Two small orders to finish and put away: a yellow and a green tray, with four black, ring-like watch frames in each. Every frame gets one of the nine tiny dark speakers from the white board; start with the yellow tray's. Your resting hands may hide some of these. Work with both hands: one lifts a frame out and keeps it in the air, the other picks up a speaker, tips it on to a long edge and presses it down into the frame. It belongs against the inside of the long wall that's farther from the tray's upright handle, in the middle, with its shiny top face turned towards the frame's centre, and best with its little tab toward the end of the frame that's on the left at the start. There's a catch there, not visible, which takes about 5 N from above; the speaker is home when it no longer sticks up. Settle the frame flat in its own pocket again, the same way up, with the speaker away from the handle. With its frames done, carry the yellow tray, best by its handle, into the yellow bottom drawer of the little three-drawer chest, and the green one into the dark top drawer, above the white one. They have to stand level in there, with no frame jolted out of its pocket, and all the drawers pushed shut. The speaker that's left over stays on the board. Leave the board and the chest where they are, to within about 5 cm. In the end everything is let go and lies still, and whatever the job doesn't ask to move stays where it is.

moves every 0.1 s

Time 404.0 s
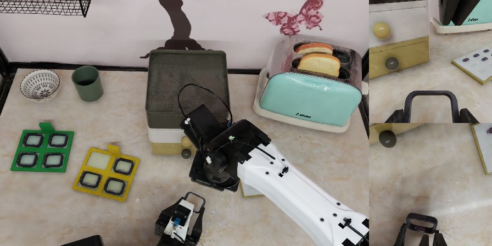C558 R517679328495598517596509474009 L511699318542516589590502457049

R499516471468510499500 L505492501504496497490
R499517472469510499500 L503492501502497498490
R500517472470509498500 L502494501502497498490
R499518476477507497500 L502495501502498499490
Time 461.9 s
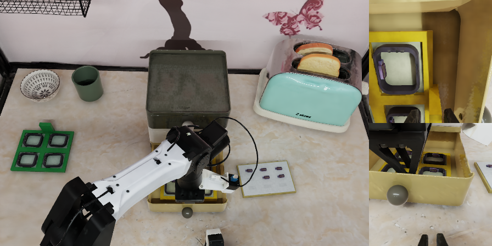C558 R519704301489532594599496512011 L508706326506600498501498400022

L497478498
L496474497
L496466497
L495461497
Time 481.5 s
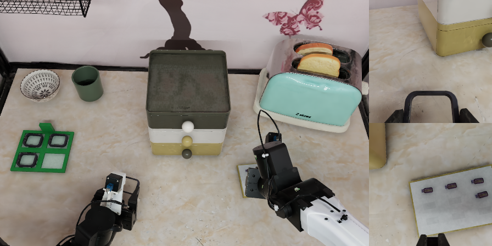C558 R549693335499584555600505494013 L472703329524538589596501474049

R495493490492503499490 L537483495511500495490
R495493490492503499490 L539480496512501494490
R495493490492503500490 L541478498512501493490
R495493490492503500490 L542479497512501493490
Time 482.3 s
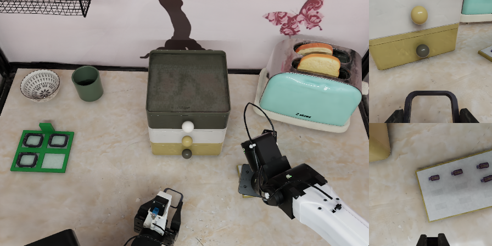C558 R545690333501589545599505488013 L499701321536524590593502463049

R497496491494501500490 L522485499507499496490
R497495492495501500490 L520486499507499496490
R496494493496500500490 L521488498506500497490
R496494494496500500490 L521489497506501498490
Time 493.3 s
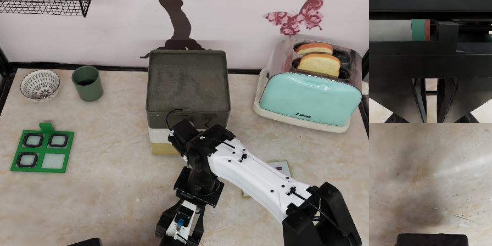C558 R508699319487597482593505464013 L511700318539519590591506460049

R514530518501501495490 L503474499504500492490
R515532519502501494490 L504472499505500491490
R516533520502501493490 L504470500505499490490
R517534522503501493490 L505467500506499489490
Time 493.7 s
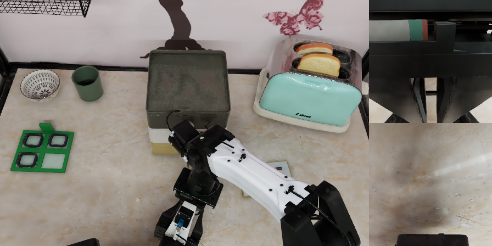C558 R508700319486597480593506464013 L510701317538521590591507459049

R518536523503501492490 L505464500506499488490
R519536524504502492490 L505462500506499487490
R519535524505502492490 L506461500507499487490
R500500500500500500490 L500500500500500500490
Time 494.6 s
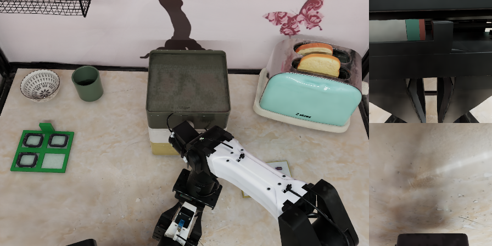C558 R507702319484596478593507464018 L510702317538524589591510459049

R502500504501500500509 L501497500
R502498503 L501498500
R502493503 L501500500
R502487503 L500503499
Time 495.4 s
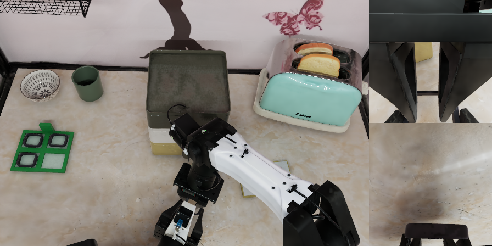C558 R508695321484597480593507464023 L510700317539520590591506459049

R520466510506497500500 L490520500497499504490
R529475509512495498500 L483517503497498504490
R535486508516493496500 L470513508495496504490
R535494511518492495500 L462509513494495503490
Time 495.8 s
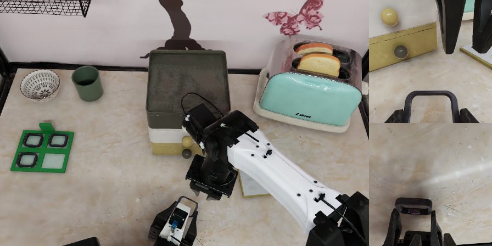C558 R516687322486598490594510468023 L505703318537523590591508460049

R527499515517492496500 L463504514495495501490
R524502518517492497500 L464504513494496501490
R524501520518492498500 L463508511493497502490
R525500520518492498500 L459509512492496503490
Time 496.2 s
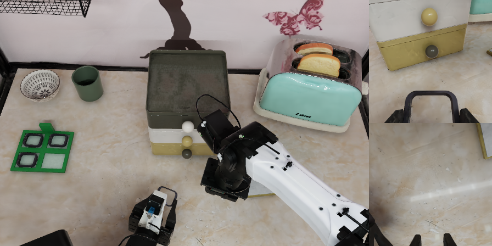C558 R524688324491600503596510475023 L492700323531525592594505467049

R525497521520492498500 L458509513492496503490
R524497522520492498500 L459510512491497503490
R524498522520492498500 L460511511491497503490
R524499523520492498500 L460512510490498503490
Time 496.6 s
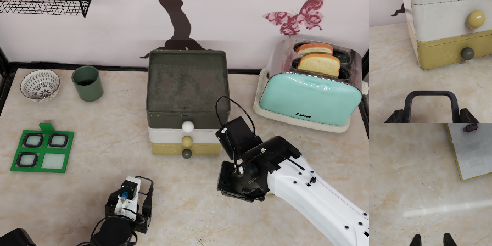C558 R533688326492598518598511483023 L478698329524528593597503474049

R524499524521492497500 L461513510490498503490
R523498524521492497500 L461514509490498504490
R522498525521491498500 L461515508489499504490
R522498526521491498500 L461515508489499504490
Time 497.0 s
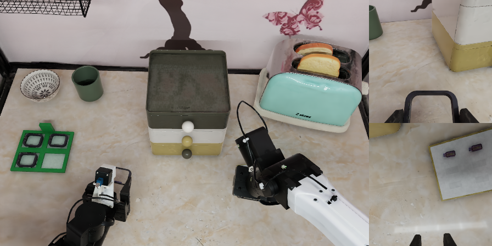C558 R541690329493594533599510491023 L464697334518532593598500481049

R522498526521492498500 L462515508489499504490
R522498526522491497506 L463516507488499504490
R522497527522491498506 L464515508488500504490
R522496527523491498500 L464512510489500503490
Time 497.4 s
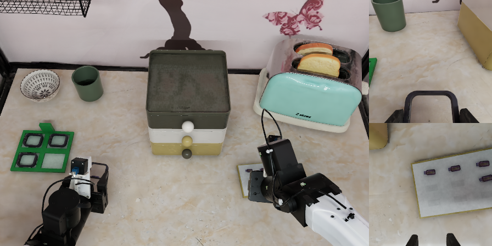C558 R550693331494588547600508499028 L449698338511539592599500488049

R521495529523491498500 L465508513490500502490
R520494528523490498500 L466506514491500501490
R519493528523490498500 L467505513491500501490
R518493528524489499505 L467505513491500501490
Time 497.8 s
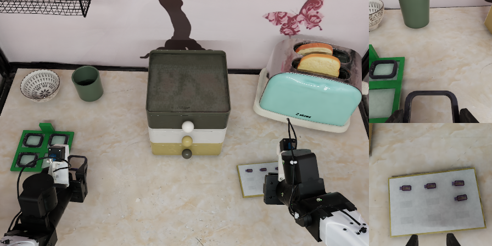C558 R560696335494580560600504504029 L435698343505544590600500494049

R517491528524489499505 L466505513491500500490
R516490528525489499500 L465506513491499500490
R513490527524489499500 L466509513490499500490
R510492525523489499500 L470515511489499500490
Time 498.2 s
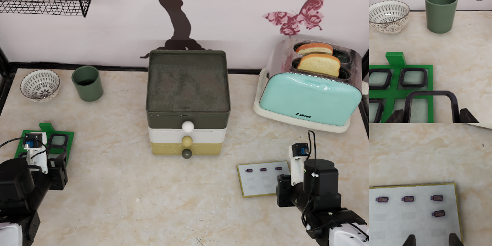C558 R568699338492569571599500510033 L422695348500546589600500500049

R506494523520490499500 L475518509488500499490
R502499520515491499500 L484524505490501499490
R498501517512493500500 L492527504492502499490
R497501515510495500500 L497528502494503499490
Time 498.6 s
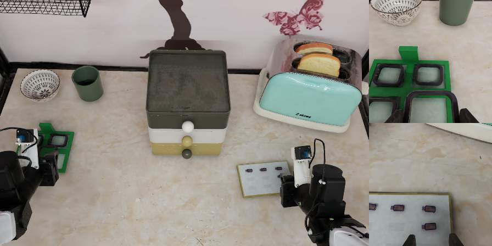C558 R570702341489563577599498515033 L416700350499553585600499502049

R498502512508496501500 L497523504496503499490
R499499510506497501500 L496513504
R499499509506497501500 L498511504
R498500508505497501500 L499511504
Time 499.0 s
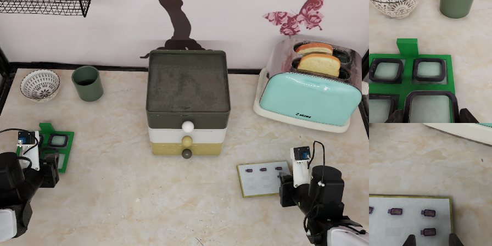C558 R570703342488561579599498516033 L415703350500553585600499501049

R498505506504497501500 L500515503
R498506505504498501500 L500517502
R498505506504498501500 L500517502
R498502506504498501500 L500515501
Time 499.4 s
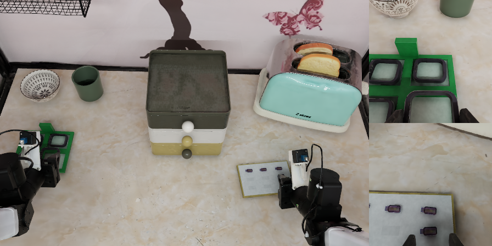C558 R570706342488561578599498517033 L415705351500553585600499501049

R498498507504498501500 L500513499
R498496506504498501500 L500511499
R498497505504498501500 L500511498
R498498505503498501500 L500512498497501500490
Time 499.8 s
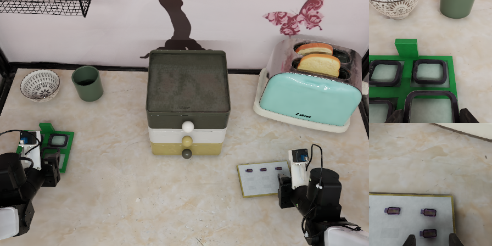C558 R570706343488560579599498517033 L415705352500552585600499500049

R498498505503498501500 L501512498497501500490
R498499504502498500500 L500511498497501500490
R499498503 L500507498
R500498502 L500503499
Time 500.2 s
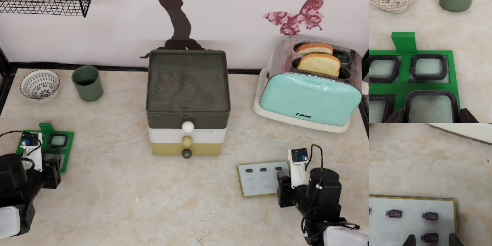C558 R569706343487559580598498518033 L415707351501554584600499500049

R500499501 L500502499
R500499501 L500502499
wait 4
R500503501 L500504499
R500506502 L499507500
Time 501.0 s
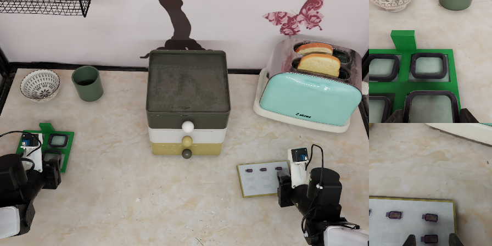C558 R569707344486559580598498519033 L415708351501555584600499499049

R500507503 L499509500
R500505505 L498509501
R500500505 L499504501
R500500506503500500500 L499501502
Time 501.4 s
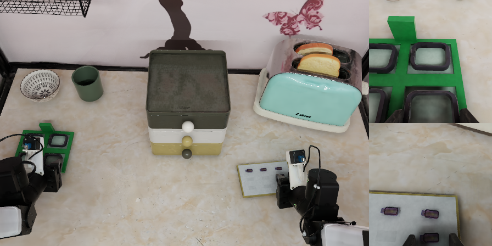C558 R569710344486560579598498519033 L415712350501556583600499500049

R500500506503500500500 L500500503
R500501505 L500501503
R500501504 L500502502
R500499503 L500502502
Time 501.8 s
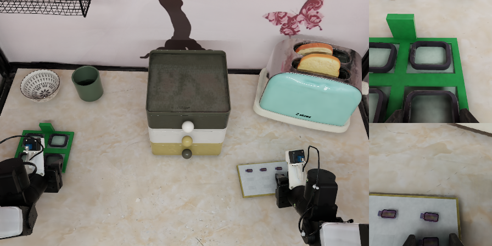C558 R569711345486559579598498519033 L415713351501556583600499500049

R500499502 L500501502
hold
hold
hold
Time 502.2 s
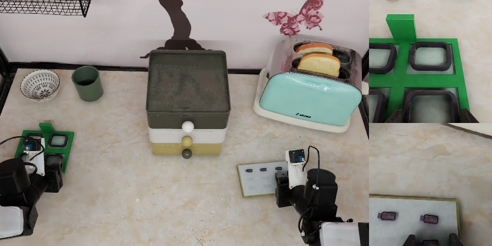C558 R569710345486558580598497519033 L415713351501555584600499500049

hold
hold
hold
hold
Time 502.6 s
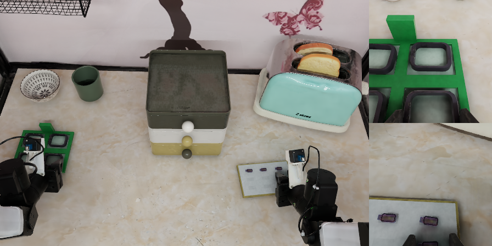C558 R569710345486558580598497519033 L415713351501554584600499500049

hold
R500502499500500500485 L500500500500500500514
R500504499500500500485
R500504499500500500483 L500501500500500500511
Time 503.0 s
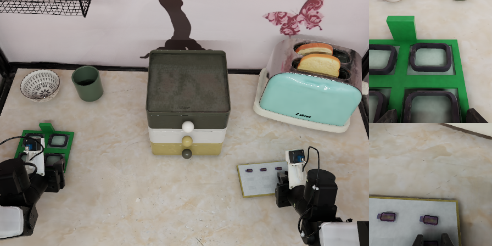C558 R569711345486558581598497519016 L415713351501554584600499500061

R500502500500500500491
R500502499499500500494 L500498499
R500502499499500500495 L500495499
R501498498 L500491499
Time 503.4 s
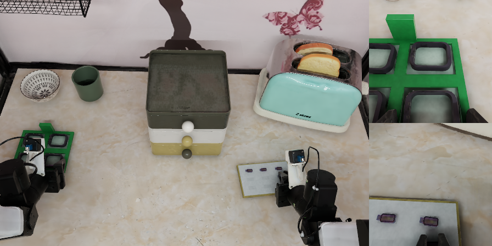C558 R569711345486557581598497519013 L415714351501555584600499499061

R500494498 L499487499
R501485496495502501490 L498480498
R502475494492504501490 L496475498
R499465492488506502490 L487478499
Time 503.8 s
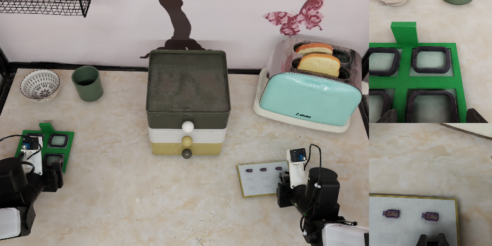C558 R569706344487560579598498518013 L414710350501554584600499500061

R496463490485508502490 L480483499
R486474481478511503490 L472488501
R477486472472512503490 L470487503
R472494465469514502490 L472486505
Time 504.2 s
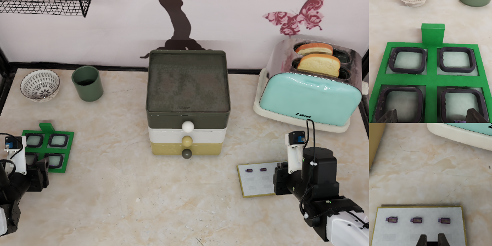C558 R563694344489570571599503513013 L404708349499555584600499502061

R476495464471515501490 L476489505501503500500
R486496469477514500490 L486493504500503500500
R492496473481514500490 L492499504499503500500
R494496476483512499490 L497502503499503500500
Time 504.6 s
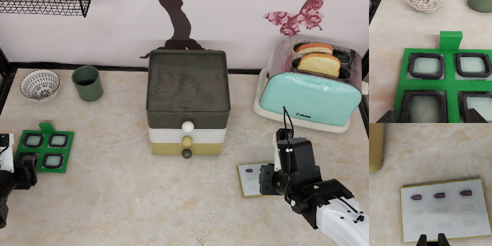C558 R555692337493583556600507503013 L399706350499554584600500501061

R491495480485510499490 L496502504
R492494483487509499490 L495499504
R495494485489508499490 L494497505
R498495488492507499490 L495495506
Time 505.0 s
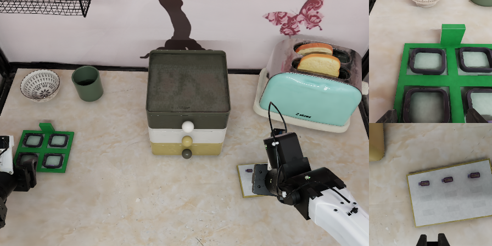C558 R551691334495588546600508496013 L398708349500555583600499500061

R498495490494506498490 L496497506
R497494491494505498490 L497497506
R495492492494505498490 L497498506
R495491493495505499490 L496498507
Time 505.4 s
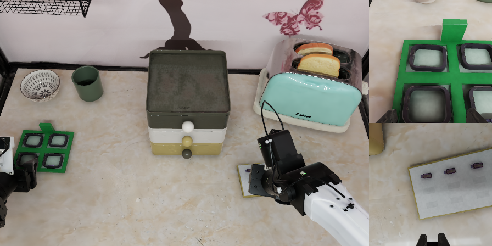C558 R549690333496591542599508493013 L398710349501556583600499500061

R496492492495504499490 L496497507
R499494493496504498490 L496495507
R501495494497503498490 L496493507
R501495496498502498490 L497492507
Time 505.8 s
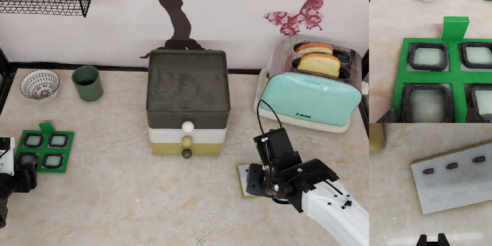C558 R549690332497592539599508491013 L398711349501556583600499500061

R501494497 L497492506
R501493498 L497493506
R501493498 L497493505
R501494499 L498495504
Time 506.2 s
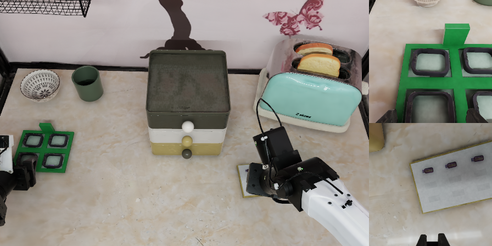C558 R548689332497592538599507490013 L397709351501555584600499500061

R501497498 L499498502
R501499498
hold
hold
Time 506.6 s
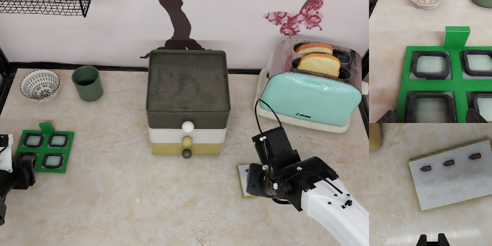C558 R549689331499593538599506489013 L397709351501554584600499500061

hold
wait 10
R493497495495503501490 L500504500
R485496490490506502490 L500508500
R477495483483509502490 L500511500
